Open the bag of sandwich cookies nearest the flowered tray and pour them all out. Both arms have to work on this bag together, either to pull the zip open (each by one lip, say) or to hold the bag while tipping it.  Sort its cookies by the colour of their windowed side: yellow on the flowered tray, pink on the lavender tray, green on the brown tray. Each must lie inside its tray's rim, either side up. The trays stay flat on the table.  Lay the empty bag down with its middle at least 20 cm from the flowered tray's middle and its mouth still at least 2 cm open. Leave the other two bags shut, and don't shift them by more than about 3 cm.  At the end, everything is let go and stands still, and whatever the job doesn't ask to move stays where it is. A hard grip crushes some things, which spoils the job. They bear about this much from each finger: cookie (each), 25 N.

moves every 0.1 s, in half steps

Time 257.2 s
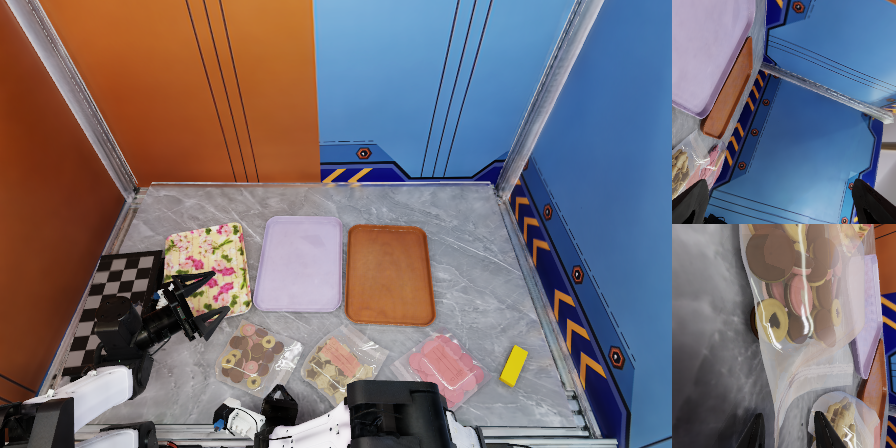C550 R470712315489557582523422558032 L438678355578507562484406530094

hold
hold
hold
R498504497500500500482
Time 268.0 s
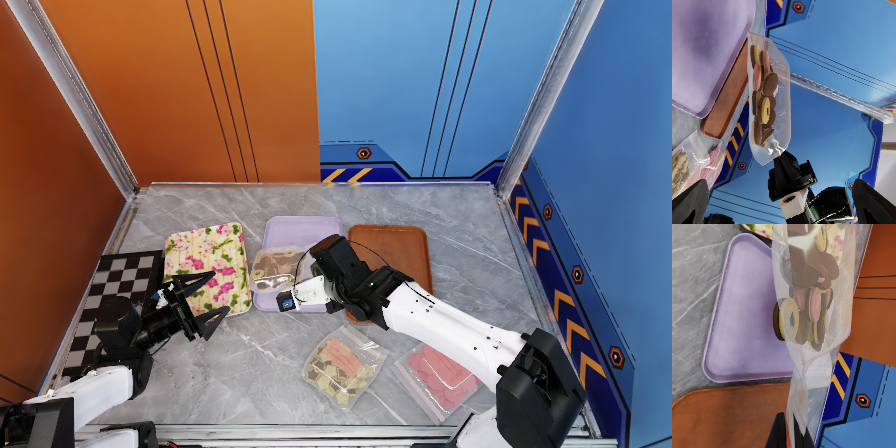C550 R491674364462571560472430565005 L438678355578507562484406530094

R490488500502496506496
R494490499
R498490501
R501492502
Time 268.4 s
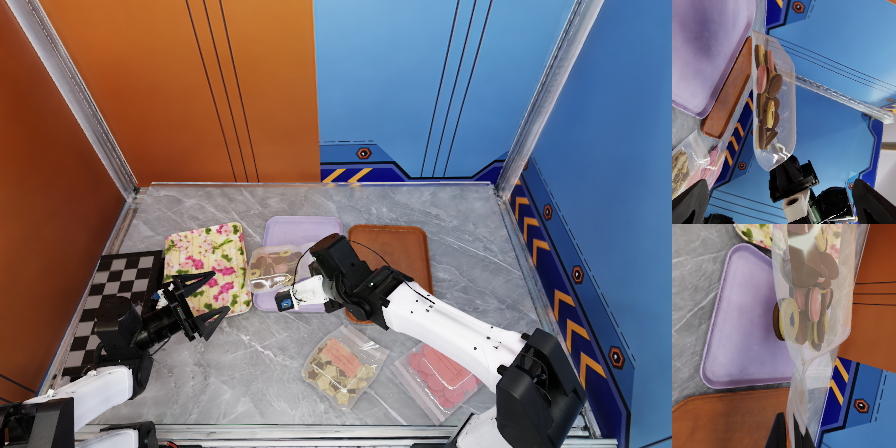C550 R490674364459570559472429565005 L438678355578507562484406530094

R501494502
R503496500
R503496500
hold
hold
R503496500
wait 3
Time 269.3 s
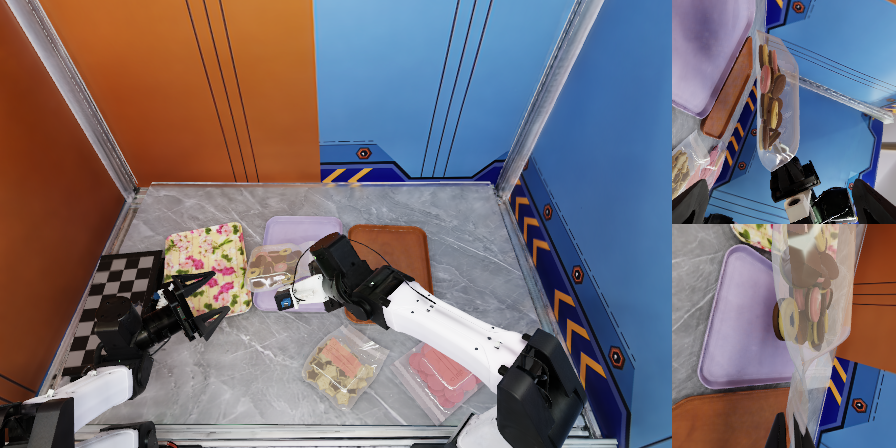C550 R490673364459569560472428564005 L438678355578507562484406530094

hold
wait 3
L509502508
L519502516
L546506538
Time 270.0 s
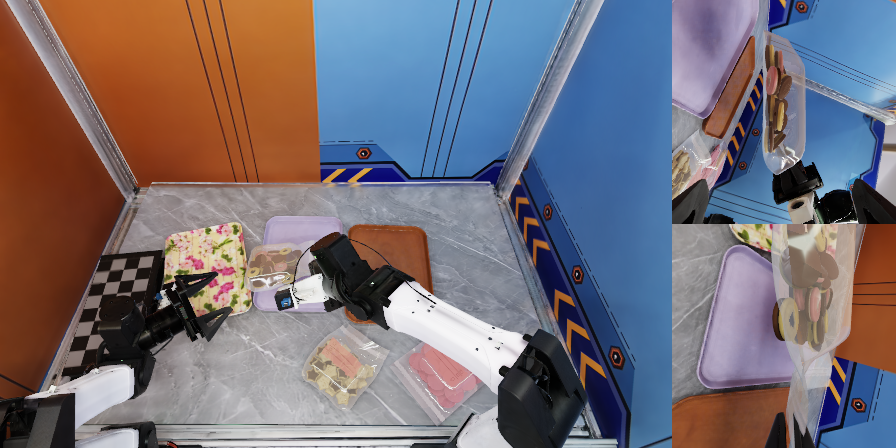C550 R490673364459569560472428564005 L440680355579508561484407532094

L569504559
L572496574504496499500
L566486578509490498500
L552480573512488496472
